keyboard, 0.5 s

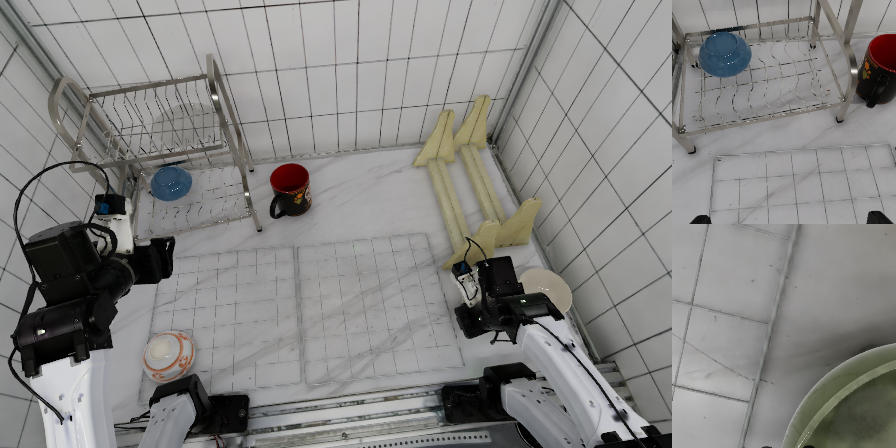R 273 813 283, -8 95 31, 94 -3 34, 14. L -348 555 330, -3 58 82, 100 0 4, 69. Camera 864, -2 83 55, 100 3 0

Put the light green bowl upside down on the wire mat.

R> d7 r3 w4 i3 e9 l5 z30
